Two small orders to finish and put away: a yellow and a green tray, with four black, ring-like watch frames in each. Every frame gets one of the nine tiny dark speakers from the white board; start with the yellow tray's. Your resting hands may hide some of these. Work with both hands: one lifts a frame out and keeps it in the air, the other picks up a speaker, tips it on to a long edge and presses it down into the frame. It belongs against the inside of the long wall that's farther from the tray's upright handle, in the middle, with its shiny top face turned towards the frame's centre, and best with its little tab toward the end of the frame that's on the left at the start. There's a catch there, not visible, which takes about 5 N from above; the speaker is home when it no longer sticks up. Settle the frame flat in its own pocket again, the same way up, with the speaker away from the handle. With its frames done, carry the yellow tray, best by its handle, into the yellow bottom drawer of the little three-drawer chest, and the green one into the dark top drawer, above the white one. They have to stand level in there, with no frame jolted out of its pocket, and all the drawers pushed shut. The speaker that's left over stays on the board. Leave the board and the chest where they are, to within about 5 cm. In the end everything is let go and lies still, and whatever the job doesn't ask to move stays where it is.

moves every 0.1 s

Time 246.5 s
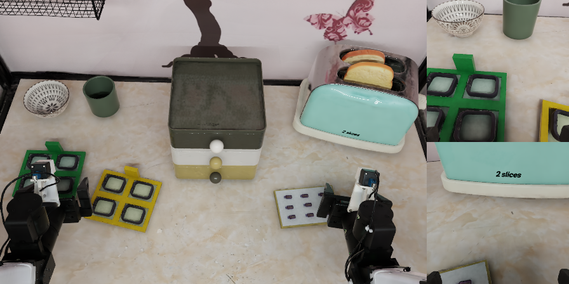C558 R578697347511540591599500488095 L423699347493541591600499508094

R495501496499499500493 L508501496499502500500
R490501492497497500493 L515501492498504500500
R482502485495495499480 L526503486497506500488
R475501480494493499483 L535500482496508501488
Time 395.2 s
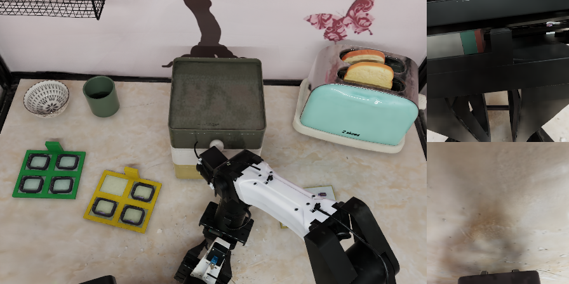C558 R506709317482593469593507465021 L509709316536533587589516457049

R507466509 L498512497
R509462509 L496516496498500505490
R509464508505499501500 L487515501496499506490
R510468506510497500500 L479512506495498506490
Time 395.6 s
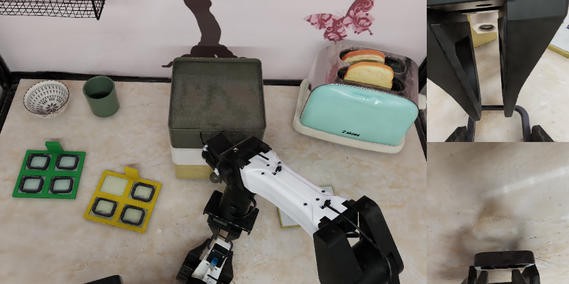C558 R508703321482594471593507465021 L509710316537532587589515457049

R509472507517496499500 L469509511494497505490
R510474510522495498500 L462505515493497504490
R509480513525495498500 L460500517493497503490
R505484515527494498500 L462499516493498503490
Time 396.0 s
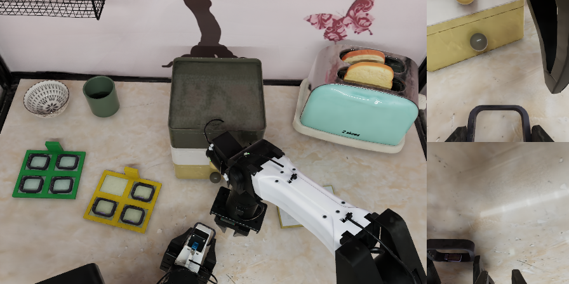C558 R513699323487598489595509469021 L499707322532533589592512462049

R503487516528494498500 L461503514491499504490
R502487518529494498500 L460506513490500505490
R501486521530494498500 L459507513489500505490
R500484523531494499500 L460508512489500505490
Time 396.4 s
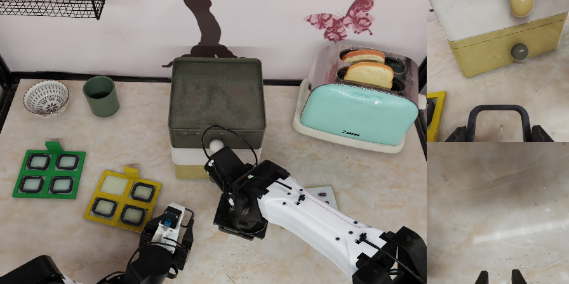C558 R515700325493599511597509478021 L486703330528534590594508467049

R498484525532494499500 L461510511488501506490
R497483526532494499500 L461512510488501506490
R495483527532494499500 L461512509487501505490
R494482527532494500500 L462512508487501505490
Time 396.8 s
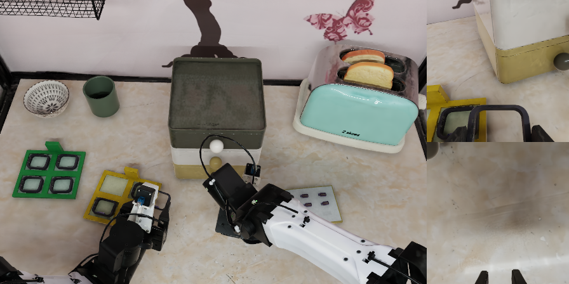C558 R517701328497594535599508487021 L473700338524538590596506472049

R492481527533494500500 L463511508487501504490
R490480527533494500500 L465509509487502503490
R487478528534494500508 L467506512487502502490
R485477529534494501508 L468503513488502501490
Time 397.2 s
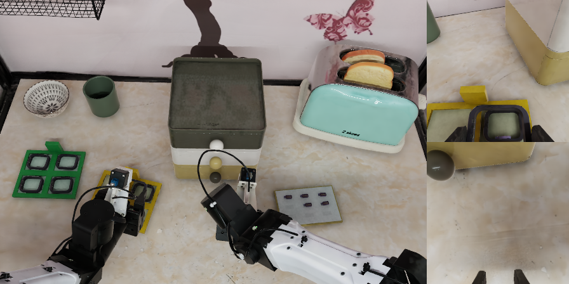C558 R517703332499582557600504496027 L460699344519543588597504477049

R484477529534494501509 L471504511488502500490
R483476529534495502505 L473506508488502500490
R480477529534495502508 L476509506488502500490
R479482529534495501506 L478510505488502500490
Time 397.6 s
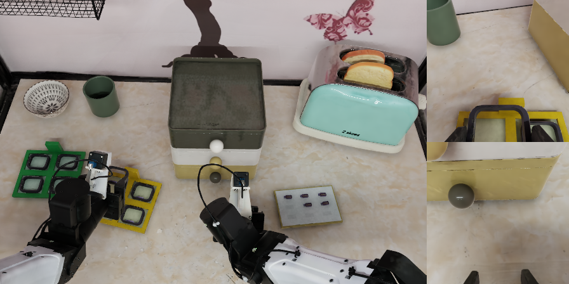C558 R514703337496564577600501504037 L449697351517547587598502480049

R477486528533495500508 L485516503490502500490
R477485527532495501505 L491522500490503500490
R480479523526496503500 L497526496490503500490
R481476519522497505500 L498525495492503500490
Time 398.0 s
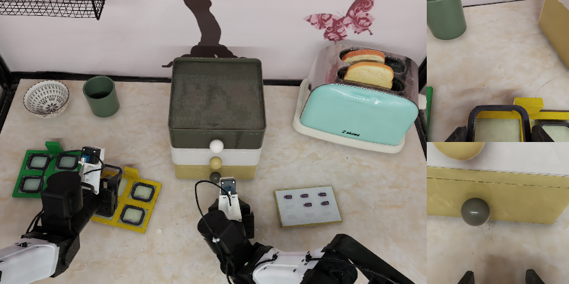C558 R510707342495546588599494509043 L446700352517550585598501480049

R482476516519498506500 L499519497494503500490
R483482513516498505500 L498518498495502500490
R486485509512498504500 L498516497495502500490
R486484508509498505500 L499515496495502500490
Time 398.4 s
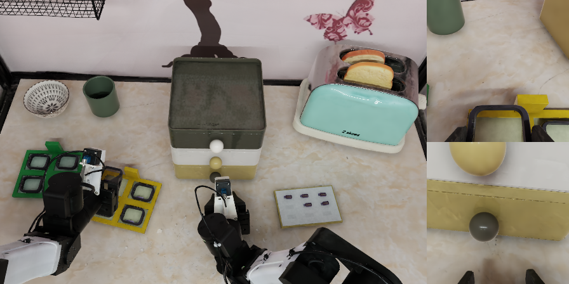C558 R508708345494537592599492510043 L446702353518551584598500479049

R485483508508499506500 L499515496495502500490
R484486508506499506500 L500517495495502501490
R484489508505499505500 L499518495495502501490
R486489506505499505500 L499517494495501501490
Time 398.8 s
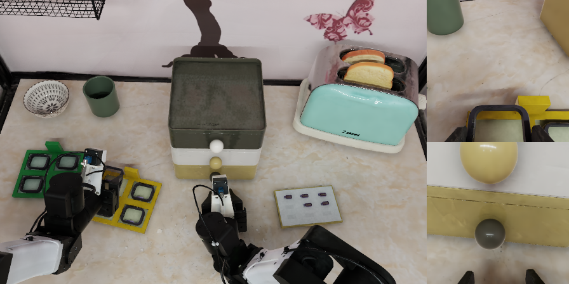C558 R506708347493536593599492510043 L446703354518550585598501479049

R487488505505499505500 L499515493495501500490
R489487503505499505500 L499514492494501500490
R489486503505499505500 L498515492493501500490
R490485503505499506500 L499516491493501500490
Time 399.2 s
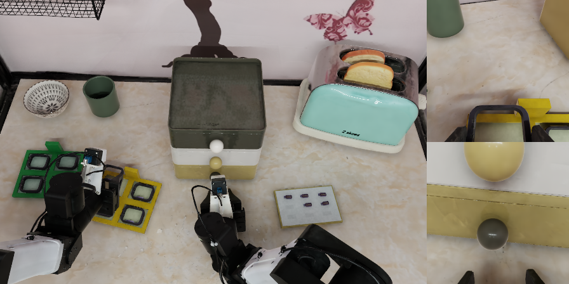C558 R506708347493535593599492510043 L446703354518549585598501479049

R490486503504499505500 L499516491493501500490
R491488503503499505500 L498516491493501501490
R494491502502499503500 L498514492494501501490
R497495501 L499511493495501501490
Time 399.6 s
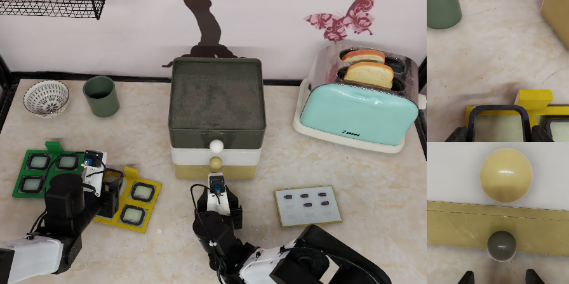C558 R504706348491532594599496510043 L446706353519552583598500478049

R499497500 L500507496497501500490
L500503498
hold
hold
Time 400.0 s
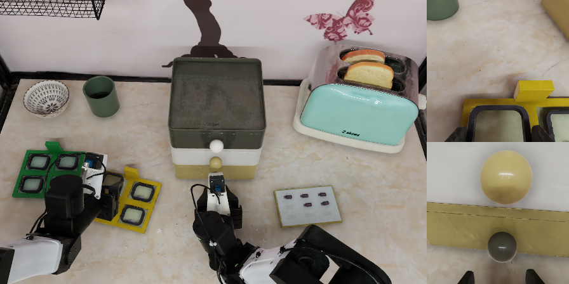C558 R504705348491532595599496511043 L446707352519555582597499477049

hold
hold
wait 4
R505492497
R510485495
